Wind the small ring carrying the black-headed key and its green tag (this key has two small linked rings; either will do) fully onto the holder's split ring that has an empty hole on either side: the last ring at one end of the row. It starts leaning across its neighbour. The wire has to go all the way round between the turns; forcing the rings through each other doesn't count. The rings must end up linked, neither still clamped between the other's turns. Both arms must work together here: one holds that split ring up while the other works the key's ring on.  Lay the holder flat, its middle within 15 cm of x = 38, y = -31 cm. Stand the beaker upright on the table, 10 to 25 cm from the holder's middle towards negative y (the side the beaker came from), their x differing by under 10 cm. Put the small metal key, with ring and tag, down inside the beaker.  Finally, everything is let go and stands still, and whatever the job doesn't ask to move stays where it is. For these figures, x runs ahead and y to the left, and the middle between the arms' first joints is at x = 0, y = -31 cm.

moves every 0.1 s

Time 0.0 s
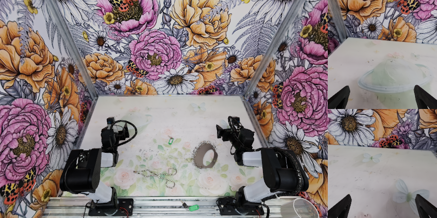C549 R589694389485528595599502515093 L433693389494526596600495508093

R485501497495495498494
R470503494490491497494
R470500495490491497500
R468496492490489495495
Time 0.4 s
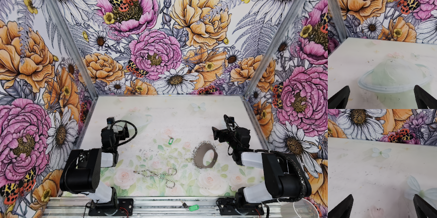C549 R581695387477536591597503523086 L433693389494526596600495508093

R468498488487488493495
R473500487488490494500
R471499483488489493494
R471501477486488492494
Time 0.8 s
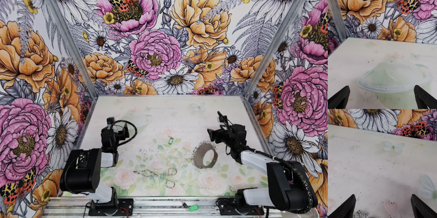C549 R572695383469547583594502534079 L433693389494526596600495508093

R474500479488489493500
R475496475489488492495
R477497471488488492495
R479496472489489492500
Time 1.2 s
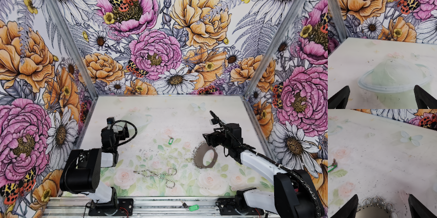C549 R563694375462558572589501546073 L433693389494526596600495508093

R481493468489488492494
R483494464488488491494
R485494464489488491500
R486493461490487491495
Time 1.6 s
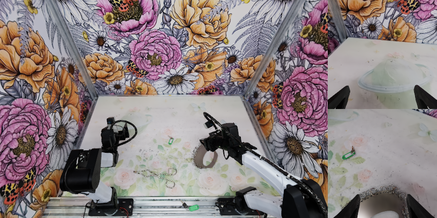C549 R556692365458568560582500557066 L433693389494526596600495508093

R488495458489487491495
R490495460490488491500
R488496459490486491500
R487497458490485490500
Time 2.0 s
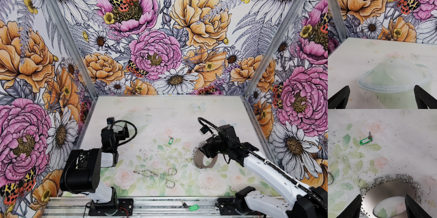C549 R551692353456577547574501567063 L433693389494526596600495508093

R489498464492487491500
R488500464493486491493
R486502463493485490493
R488501470495487492500
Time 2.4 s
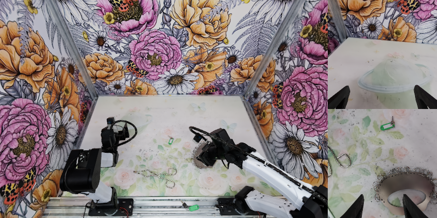C549 R545693342457584532562502578056 L433693389494526596600495508093

R487502471495486491500
R486506470494485489500
R488504475495487491500
R489504472496486490495
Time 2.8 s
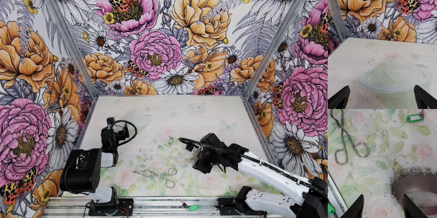C549 R540696332460589521549502587055 L433693389494526596600495508093

R490505468496485489495
R491503475497487491500
R493504472497486490500
R495504469497485489500
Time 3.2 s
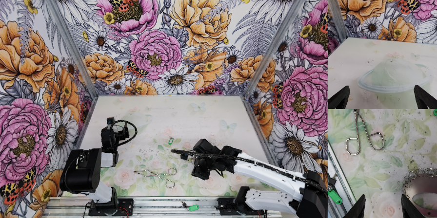C549 R537698323467593512536501593052 L433693389494526596600495508093

R494504461497481487495
R496505459497480486495
R501505460498480485495
R504505461499480484500
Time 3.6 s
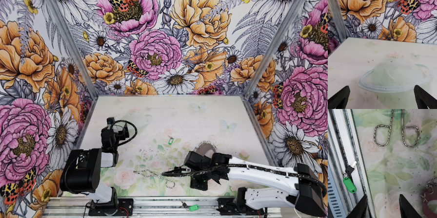C549 R533701310477597502513501599045 L433693389494526596600495508093

R507504462500480484500
R510503464501480484500
R512504467502482485495
R513506471502483486495
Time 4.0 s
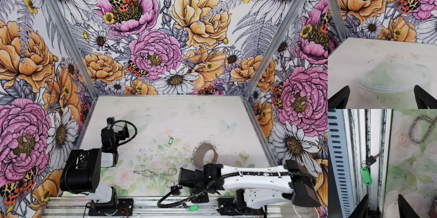C549 R534703297490600499491501600042 L433693389494526596600495508093

R511504482502490490500
R510506487502493491500
R508507489502494493500
R508509488502494493500
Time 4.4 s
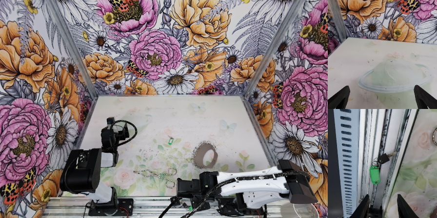C549 R535706292497600499481500598040 L433693389494526596600495508093

R508510491501496494500
R508511495501499495500
R509513498501500496500
R508513498501500496500
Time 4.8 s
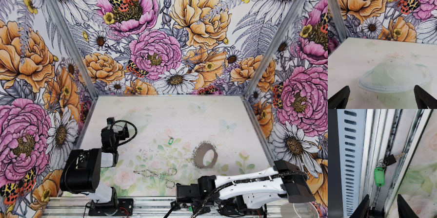C549 R535708290499600500479500598040 L433693389494526596600495508093

R507512498501500496500
R506511497501500497500
R506510498500500497500
R507508499500500497500
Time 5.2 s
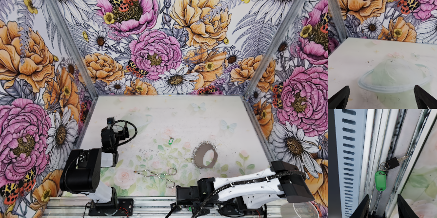C549 R535711289498600500478500598040 L433693389494526596600495508093

R506505499500500496500
R507504499500500496500
R507503499500500496500
R507502499500500497500
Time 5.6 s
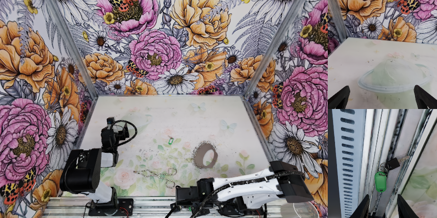C549 R535712289499600500479500598040 L433693389494526596600495508093

R508502500500500496500
R508502499500500496500
R508502499500500496500
R508502499500500496500
R508502499500499496500
R508502500500499496500
R507502500500500497500
R507502500500500497500
R507502500500500497500
R507502500500499497500
R507502500500499497500
R506501500500500497500
R506501500
R506501500
R506501500
R506501500
R506501500
R505501500
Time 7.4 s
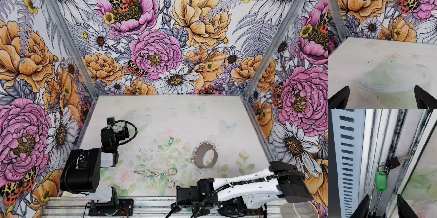C549 R536712289500600500479500598040 L433693389494526596600495508093

R504501500
R503501500
R502501500
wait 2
R502508499500499499494
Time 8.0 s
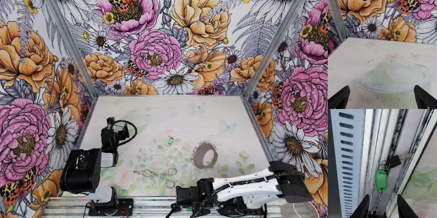C549 R537712289501600500479500598039 L433693389494526596600495508093

R503513499500498499494
R502516498
R497510498
R493508498500499503500
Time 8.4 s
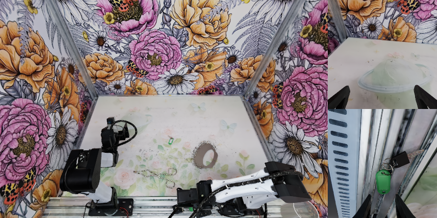C549 R539717289504600500478501598035 L433693389494526596600495508093

R493507499500499504500
R495509499500499503500
R495508499
R494507499
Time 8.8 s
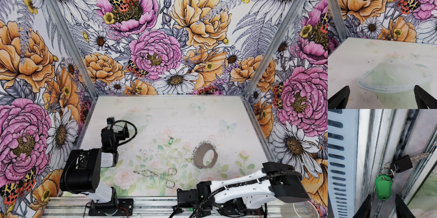C549 R539719289503600500478501597035 L433693389494526596600495508093

R494508499
R495507499
R495504499
R495502499
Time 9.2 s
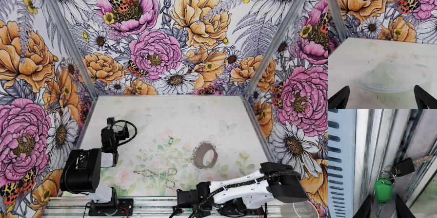C549 R539720289503600500478501597035 L433693389494526596600495508093

R496502499
R496502499
R496502499
R495502499
R496502499
R496502499
R496501499500499502495
R496501499500499502495
R495500500500499502490
R496500500501499502490
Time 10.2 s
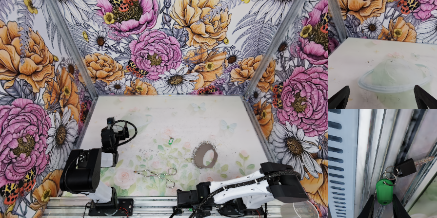C549 R539720288503600500477501597024 L433693389494526596600495508093

R496500501501500502490
R496500501501500501490
R496500501500500501490
R496500501501500501490
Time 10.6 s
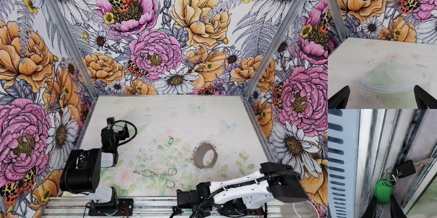C549 R538720288502600500477501597020 L433693389494526596600495508093

R496500501501500501495
R496500501501500501495
R496500501501500501495
R496500501500500501505
R496500501
R496500501
R496500501
R496500501
R496500500
R496500500
R495488501
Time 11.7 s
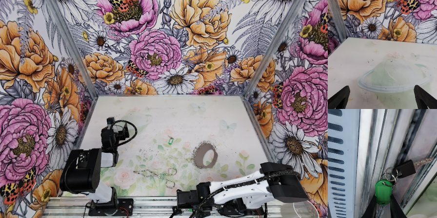C549 R538720288503600500477501597020 L433693389494526596600495508093

R495476502500502501500
R493462504499508500500
R493454505499513500500
R495451508497519499500
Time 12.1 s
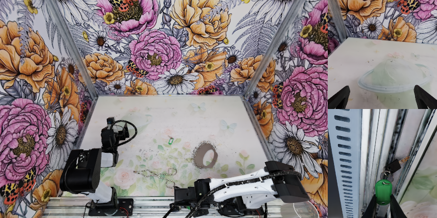C549 R535712289502600500483501599020 L433693389494526596600495508093

R499452509496522497500
R502456511494525496500
R502459510492527496500
R502466510489527497500
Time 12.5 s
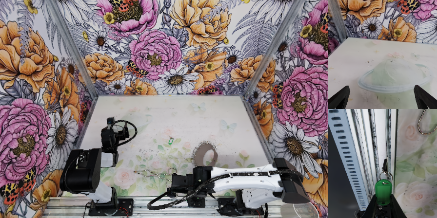C549 R533699294503600495508504600020 L433693389494526596600495508093

R500471510488527497500
R498476510486526498500
R495478510486526500500
R494478510486526501500
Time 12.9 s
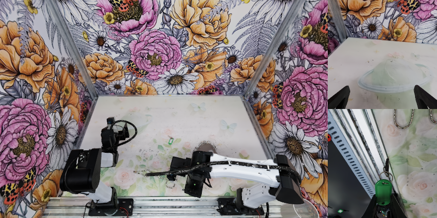C549 R532693300501599484536514592020 L433693389494526596600495508093

R492478509486525502500
R491478509485525503500
R490478510485525503500
R491478509486524504500 L514494499499506501491
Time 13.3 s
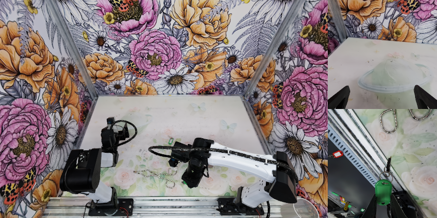C549 R530688305494596474558525578020 L433694389494527596600495508091

R490479507487522505500 L528488498498512501491
R492482504488518505500 L534484497498514502494
R491482505488516506500 L540479496499518502489
R491482507489516508500 L541480494498519503490
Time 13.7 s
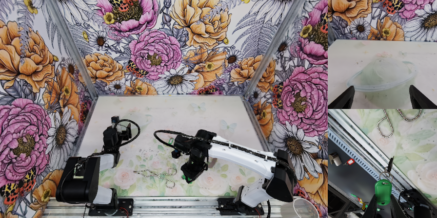C549 R528685308486593466571533562020 L443689387506528596600495495077

R490482507490515509500 L539483493498518503495
R490482508490515511500 L540482489498519503490
R489481509490515513500 L540482486497519503490
R488481509491514514500 L538482486497518502495
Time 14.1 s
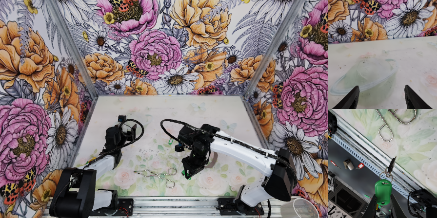C549 R527683312475589461578542546020 L455684384522530593597497478066

R488481509492513516500 L538480483498519502490
R489481508492513517500 L537482479498520503490
R490481507492513516500 L535483477498519503494
R490480508492514517500 L536481475498520503490
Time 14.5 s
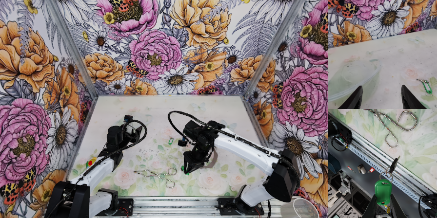C549 R526681316460582459579553531020 L465679378538532587592498461054

R489480508492514518500 L536481473498520502490
R490480508493513517500 L533482474498519502495
R489479510493514518500 L534484472498520503492
R488477512492515519500 L535484471498522503492
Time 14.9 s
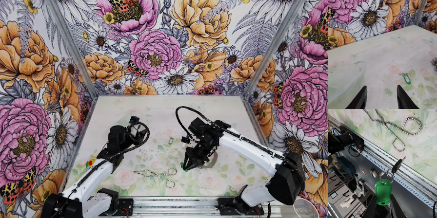C549 R524679319446574461576563515020 L475675370553535578583499444041

R490479510493512517500 L529486475498519503495
R489477512494513520500 L531486475499521503494
R489476514494514522500 L534486473499523503495
R489475517494516525500 L539485471499526503492
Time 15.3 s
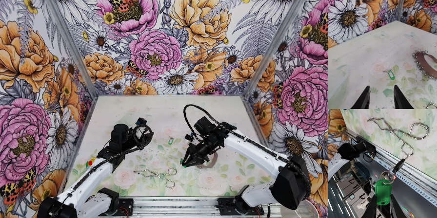C549 R523677323431563465568573497020 L485672363566538565570499429033

R488471519495516528500 L540485471499528503495
R487470520496515530500 L538487471499528503492
R487468521497515531500 L537490469498528503495
R487466522499513530500 L534490468498527503492
